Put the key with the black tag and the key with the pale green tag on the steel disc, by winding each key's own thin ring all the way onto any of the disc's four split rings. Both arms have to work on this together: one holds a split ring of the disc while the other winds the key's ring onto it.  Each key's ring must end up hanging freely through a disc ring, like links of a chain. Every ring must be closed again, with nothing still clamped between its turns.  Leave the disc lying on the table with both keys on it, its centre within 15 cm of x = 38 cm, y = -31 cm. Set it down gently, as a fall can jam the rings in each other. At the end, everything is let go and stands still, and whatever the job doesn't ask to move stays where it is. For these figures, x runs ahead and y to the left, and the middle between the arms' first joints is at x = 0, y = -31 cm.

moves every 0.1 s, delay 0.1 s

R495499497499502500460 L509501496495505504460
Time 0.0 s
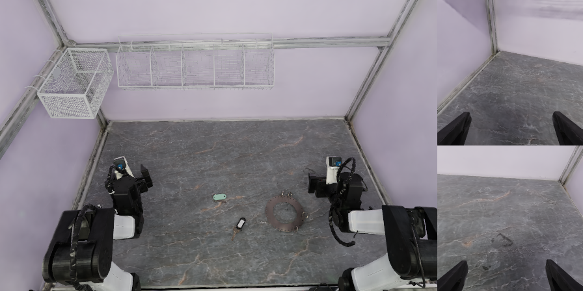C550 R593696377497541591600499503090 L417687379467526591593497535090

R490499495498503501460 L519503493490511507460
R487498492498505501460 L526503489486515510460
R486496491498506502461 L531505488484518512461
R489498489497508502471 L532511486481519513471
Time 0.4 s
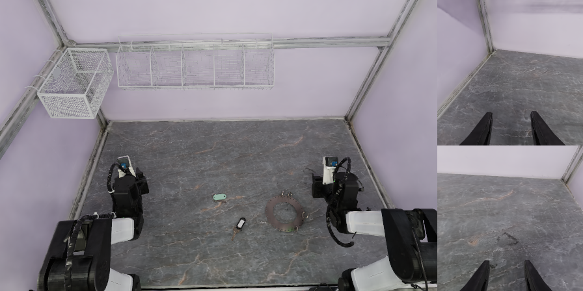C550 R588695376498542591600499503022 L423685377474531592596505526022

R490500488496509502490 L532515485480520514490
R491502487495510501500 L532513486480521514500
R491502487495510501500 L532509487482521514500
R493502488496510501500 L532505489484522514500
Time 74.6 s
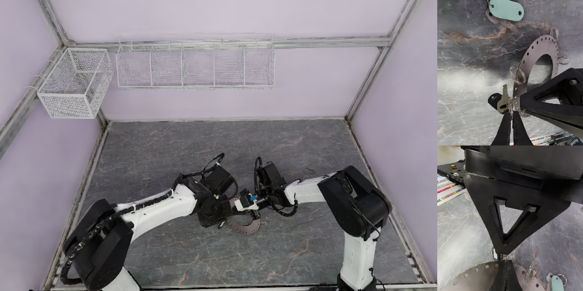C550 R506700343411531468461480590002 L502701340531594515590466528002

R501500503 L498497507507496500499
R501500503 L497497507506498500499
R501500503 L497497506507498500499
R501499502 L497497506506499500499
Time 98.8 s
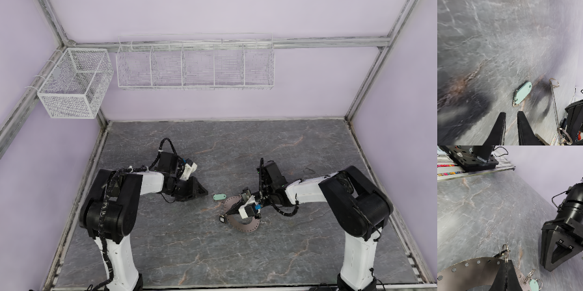C550 R506698344410532470456445571002 L487713368573566515568427491012

R502502498523492506499 L507498504500502495500
R502502498525491507499 L506498504500502495500
R502502497518493505499 L506498503500502495500
R501502497511496503499 L506498503500502495500
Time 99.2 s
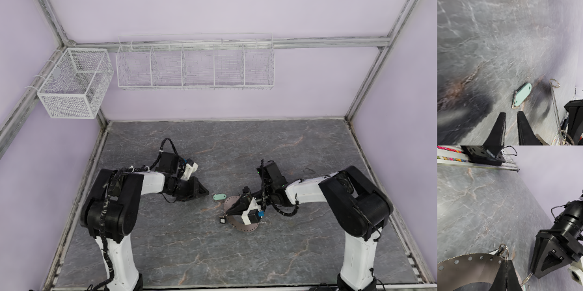C550 R506698344410533470456430556002 L488713369574566515567427491012

R501502497505498501499 L505497503500502496500
R502502497 L504496503501501497500
R502503497 L503496503
R502503497 L501498501
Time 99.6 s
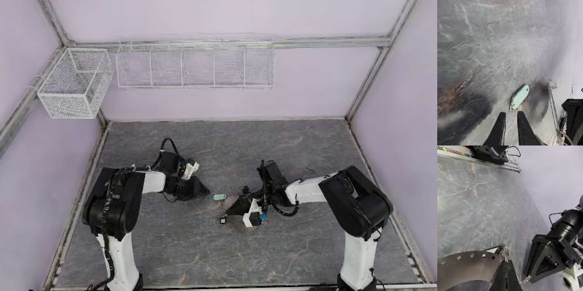C550 R506698344410533471456426552002 L489712369576563515565425490012

R502503497
R502503497
R502503497
R502502497
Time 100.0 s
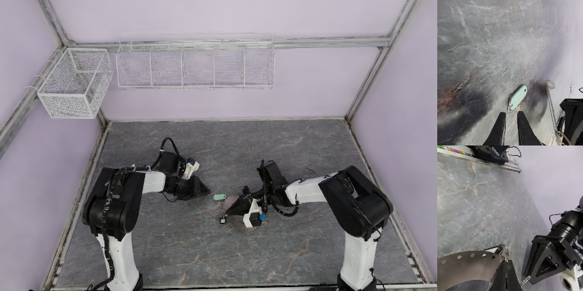C550 R506698344410533470456426551002 L489712369576563515564424489012

R502502498
hold
hold
hold
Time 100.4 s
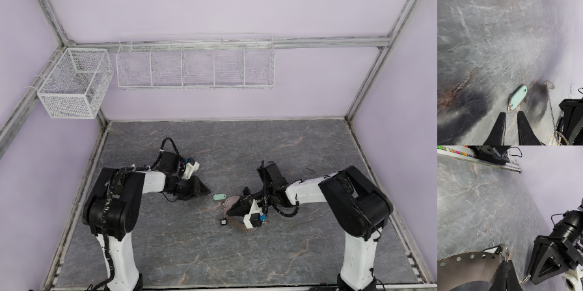C550 R506698343411533470456427552002 L489712369576563515564424489012

hold
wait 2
L502502501
L504503502500501499500
L505504502
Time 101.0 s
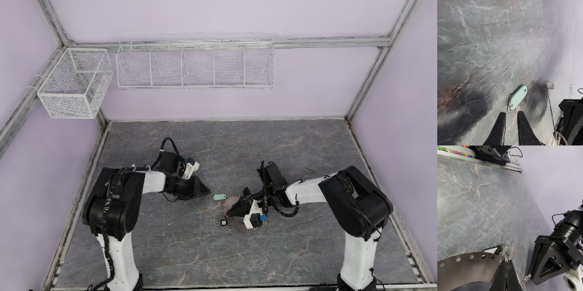C550 R506699343411533470455427552002 L489712370576563514564424489012

L506505503
L507505503
L507503504501501499500
L505502503
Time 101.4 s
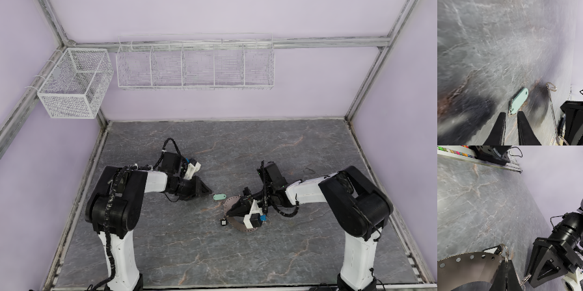C550 R506699343411533470455427552002 L491714370577563514564424489012

L503501502
L502500502
L502501501
hold
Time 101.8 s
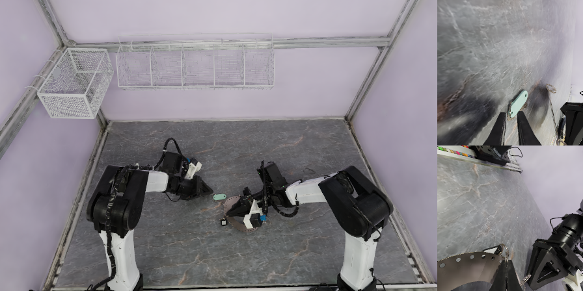C550 R506699343411533470455427552002 L491713371577562514564424489012

hold
hold
hold
hold
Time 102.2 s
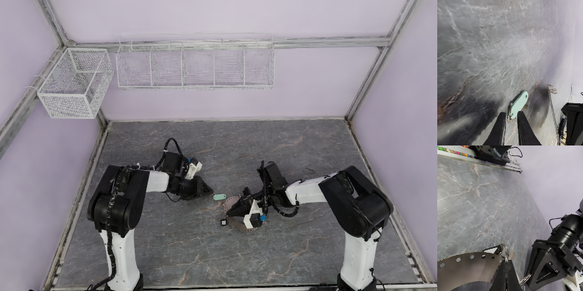C550 R506698343411533470455427552002 L492714371577562514564424488012

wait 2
L501501500
L503501500
L504502501501500499500
L504502501
L504503501
L503503500
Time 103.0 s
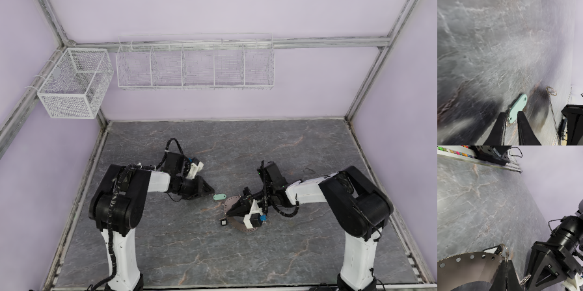C550 R506698343411533470455427552002 L493714371577562515563424487012

L502503499
L501503499
L499502499
L499502499
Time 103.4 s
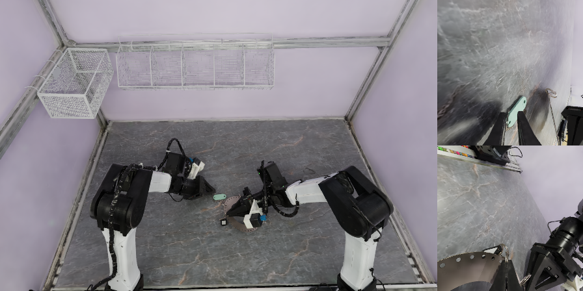C550 R506698343411533470455427552002 L494715372578561515563423487012

L499502498
L499502498
L499502498
L499502498
L499502498
L499502498
L499502498
L499502498
L499502498
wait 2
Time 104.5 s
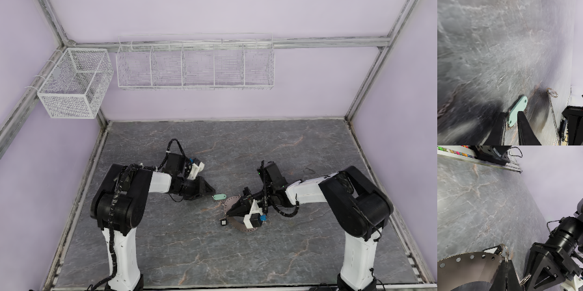C550 R506698343411533470455427552002 L494715371578561514563423488012

hold
hold
L500500501500500500488
L500500501500500500488
hold
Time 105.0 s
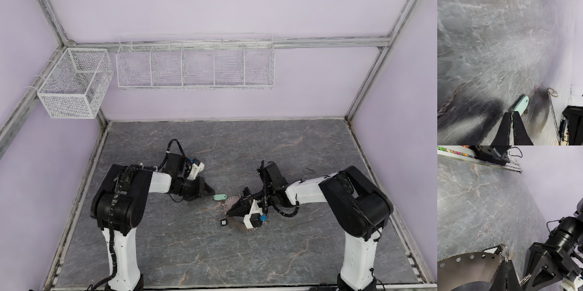C550 R506698343411533470455427552002 L494715371578561514563423488002

hold
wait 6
L497489498497500503499
L494478496493500505499
L492468494489500508499
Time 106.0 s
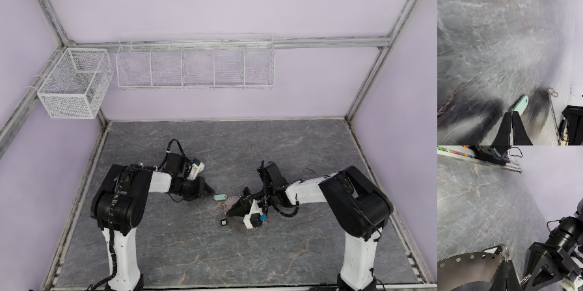C550 R506698343411533470455427552002 L493715371577563512564424491001

L490459492488501509499
L491462483486501511499
L491472472482502513499
L493484460479502515499
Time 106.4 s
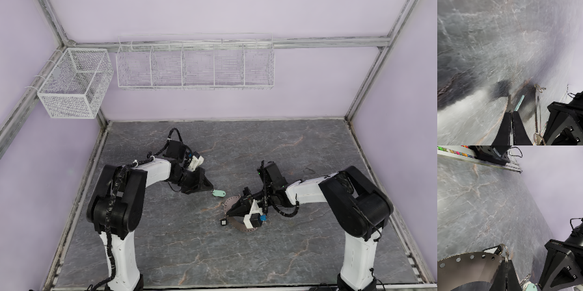C550 R506698343411533470455427552002 L492705369570571502571430502001

L495490455477502516499
L496491454477502517499
L495490457477501517499
L494490458477500517499
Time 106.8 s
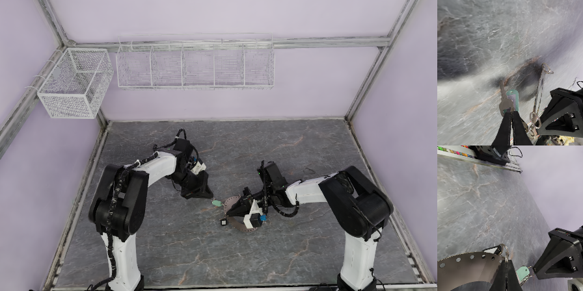C550 R506698343411533470455427552002 L493705359561578487579440510001

L493492457476499517499
L493496455474499517499
L493497455474499518499
L492498465480499514499
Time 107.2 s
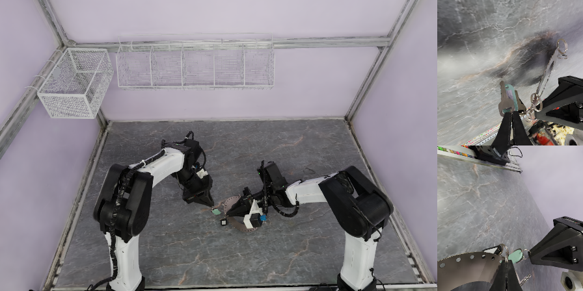C550 R506698343411533470455427552002 L493704348549581469587456521001

L494496469481499513499
L496495472482499513499
L497495478485499511499
L501496482489500508499
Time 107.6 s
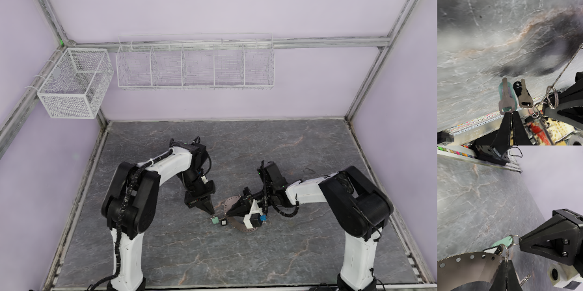C550 R506698343411533470455427552002 L494704343543581459590465525001

L502496488492499506500
L504497492494499505499
L502497493495499504499
L502497493495499504500
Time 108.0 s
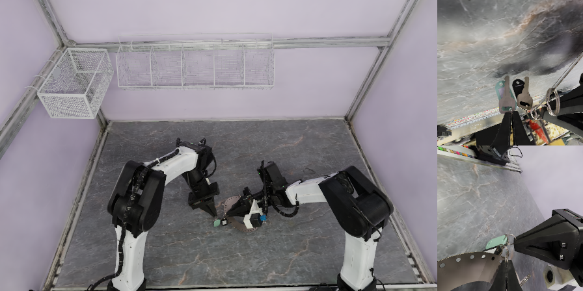C550 R506698343411533470455427552002 L496705342541580457591468526001

L503497494496499503499
L505497495496500503500
L506497494496500503500
L504497495496500503500
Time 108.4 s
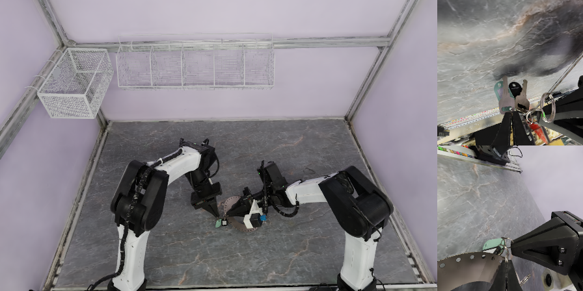C550 R506698343411533470455427552002 L498705343540581457591469526001

L501496494496499502500
L498496494496499502500
L497495493496499502500
L497495493496499502500
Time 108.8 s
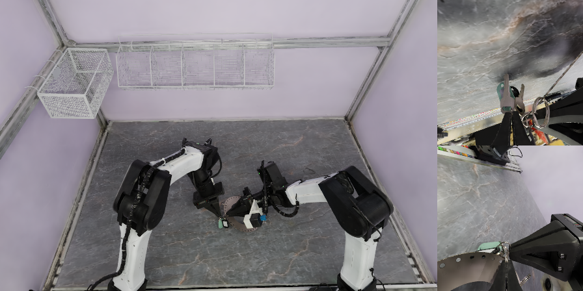C550 R506698343411533470455427552002 L499705343540581457591469526001

L497495493496499502500
L497495494497499502500
L498496495497500501500
L499497497
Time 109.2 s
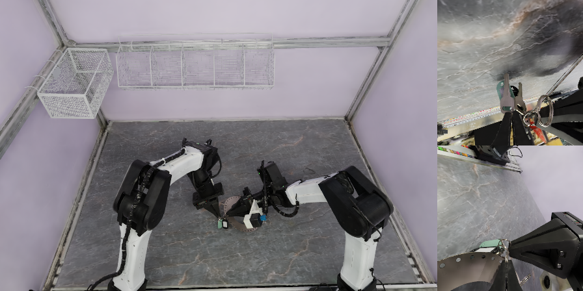C550 R506698343411533470455427552002 L498705342539580455592471528001

L500497498
hold
hold
hold
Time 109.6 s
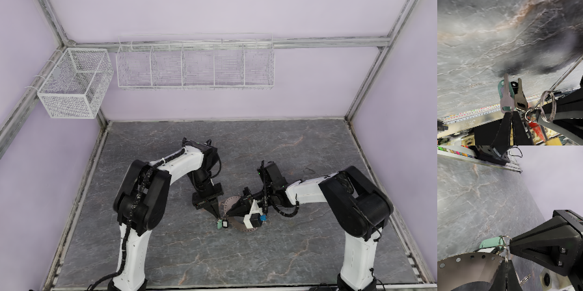C550 R506698343411533470455427552002 L498704341539580454592472528001

hold
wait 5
R500500500493502498499 L498500500
R500500500485505495499 L496500499
R500500500479507494499 L494500499
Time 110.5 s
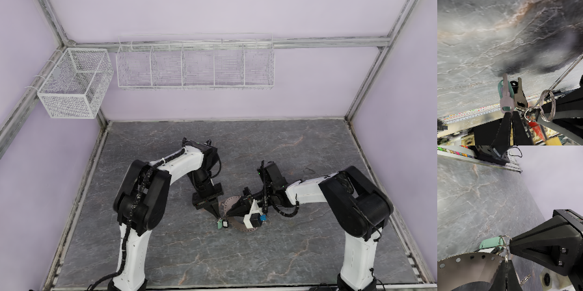C550 R506698343411533470455429555002 L498704341539580454592472528001

R500500500474509492499 L492500498
R500500500473509492499 L490500497
R500500499472509492499 L489500495
R500500499471510492499 L490498497
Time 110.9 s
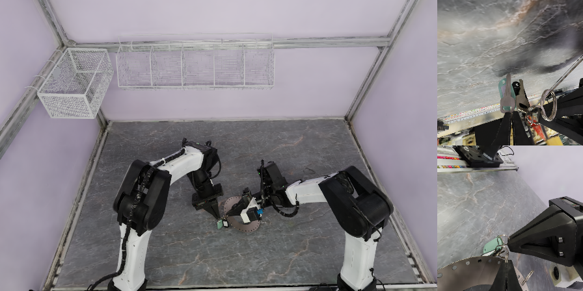C550 R506699344410532470457450575002 L497705340539579452592472528001

R500500499471510492499 L492497499
R500500499471510492499 L494496500
R500499500472510492499 L494496499
R500499500472510492499 L494496499
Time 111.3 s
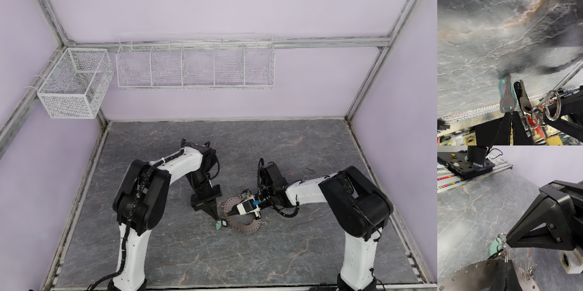C550 R506699344410532470461471587002 L497705340539579452592472528001

R500499500472509492499 L495496499
R500499500472509492499 L496496501
R499499500472510492499 L497498501
R499499500471510492499 L498500500
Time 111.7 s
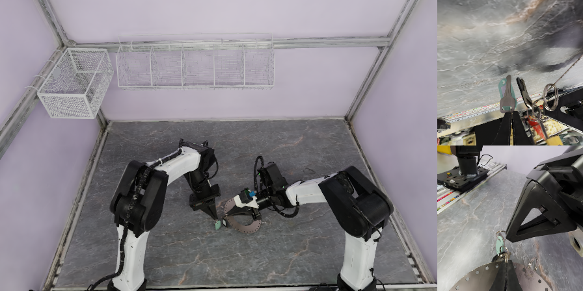C550 R507700344410531470469501595002 L496704340539579453591471528001

R500499500471510492499 L498502500
R500499501479507494499 L499501500
R500499500487504497499
R499499500493502498499
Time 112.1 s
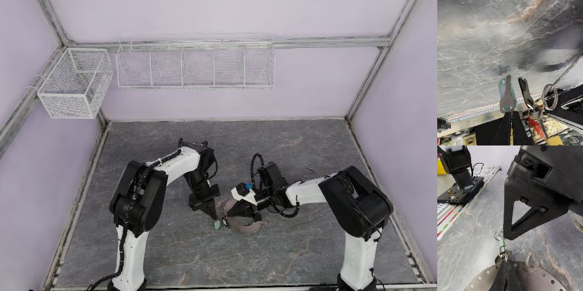C550 R507700344409531470475519595002 L496704340539579453592471528001

R499499500496501499499
hold
hold
hold
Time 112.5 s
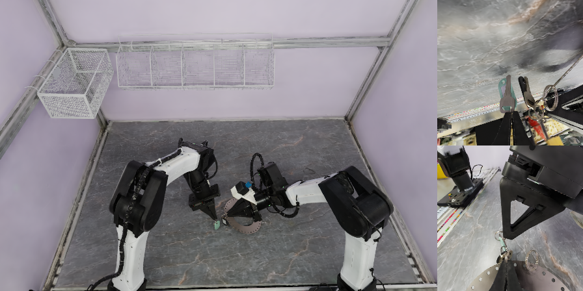C550 R507700344409530470476522595002 L496704340539579453592471528001

hold
hold
hold
hold
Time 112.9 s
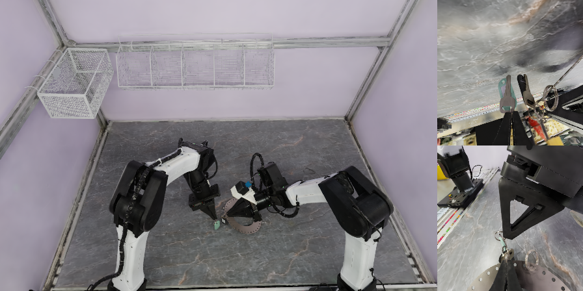C550 R507700344409530470477523595002 L496704340539580453592471528001

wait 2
L503501500
L507501500
L509501500
L511502501
L511502501
L511501501
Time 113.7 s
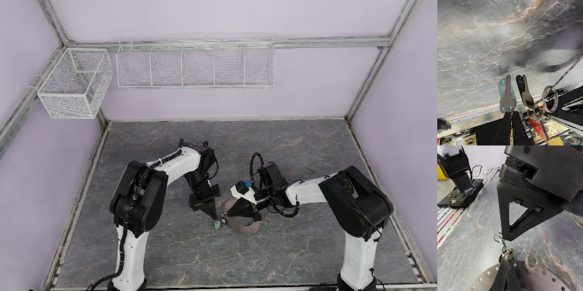C550 R507700344409530470477523595002 L497704339538580454592471527001

L510500502
L510500502
L511500502
L512499502
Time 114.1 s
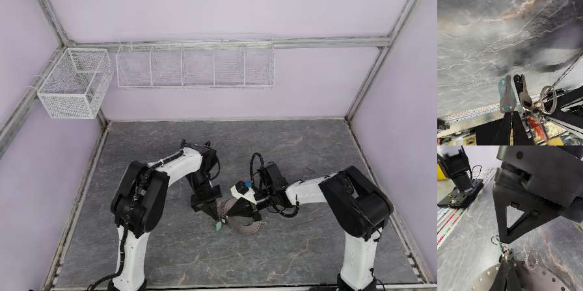C550 R507700344409530470477523595002 L497704339538580453592472527001

L513499502
L511499503
L509499503
L508499504
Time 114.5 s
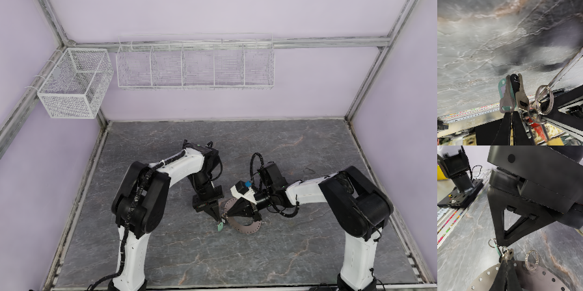C550 R507700344409530470477523595002 L498704338538580453592472527001

L508500504
L508500504
L507501502
L505502500
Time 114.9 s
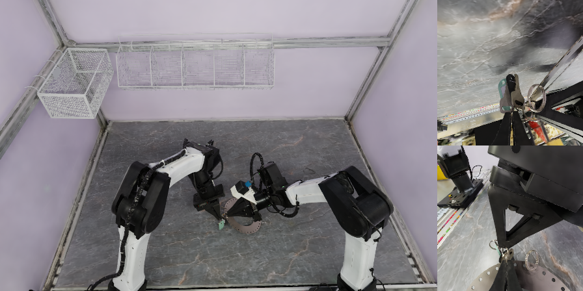C550 R507700344409530470477523595002 L500703340539580455592471527001

L503503499
L502503500
L501503500
hold
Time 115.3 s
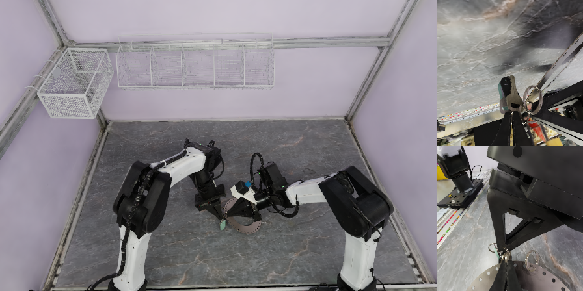C550 R507700344409530470477523595002 L500704339539580454592471528001

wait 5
L500500499
L500501497
L500501496
L499501495
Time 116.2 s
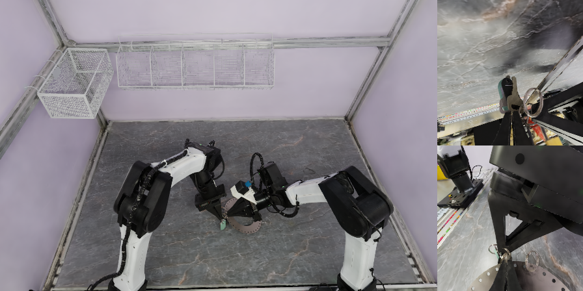C550 R507700344409530470477523595002 L501704340539580454592471528001

L498502494
L497502493
L496502492
L495501491
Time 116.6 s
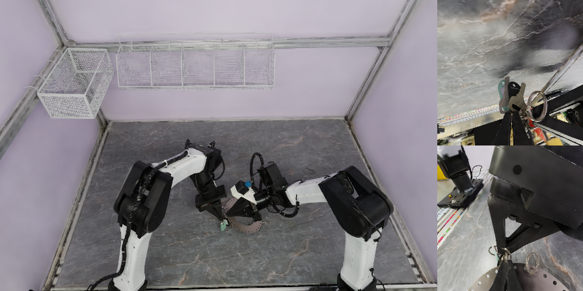C550 R507700344409530470477523595002 L501705339539580454592471528001

L493500492
L491499493
L491498496
L489498497
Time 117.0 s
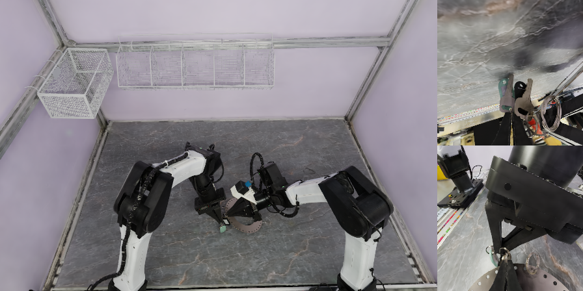C550 R507700344409530470477523595002 L500707337539578452592472529001

L488496498503500501500
L486495498503500501500
L487495500503500501500
L489495500503501501500
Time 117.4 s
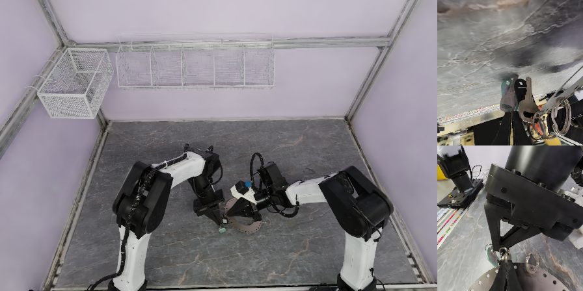C550 R507700344409530470477523595002 L499707336540578452591472530001

L490495500503501501500
L491495499503501501500
L491495499503501501500
L491495499503501501500
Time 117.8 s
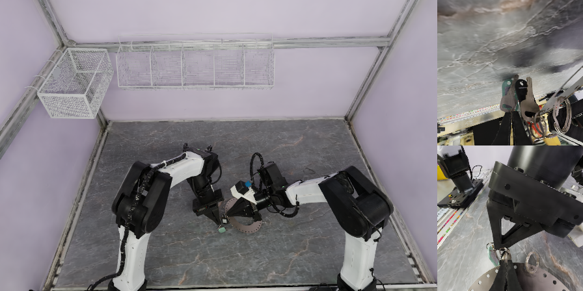C550 R507700344409530470477523595002 L498707336540579452591472529001

L492496500503501501500
L494497500
L497500499
L498501498
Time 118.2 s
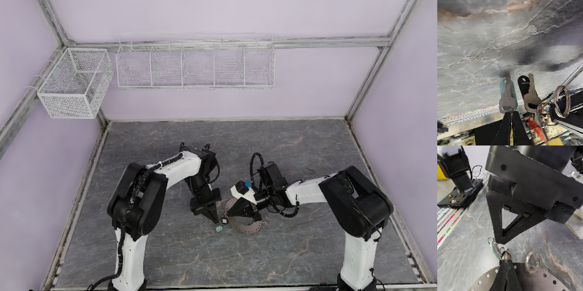C550 R507700344409530470477523595002 L497706337539580454592471528001

L499501498
hold
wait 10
R500500500503499493499
R500500500507498486499
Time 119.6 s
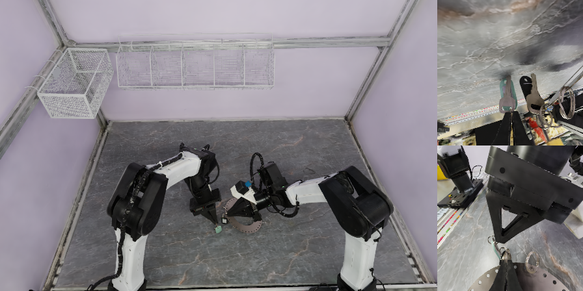C550 R507700344410531470477523595002 L496706337538580454592472528001

R501501499510498479499
R503503495511498474499
R506508492511498471499
R509512493510498469499
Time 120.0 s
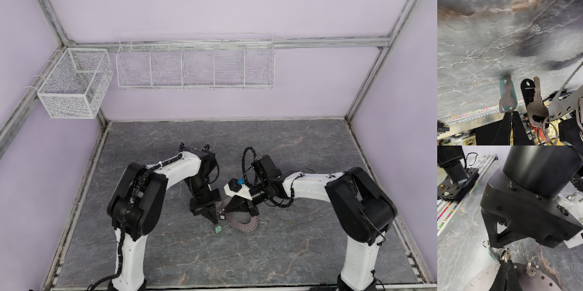C550 R503696345418551473477514596002 L496706336538580454592472528001

R512514494510498468499
R513512494511498468499
R514511494508499475499
R515510495504500482499
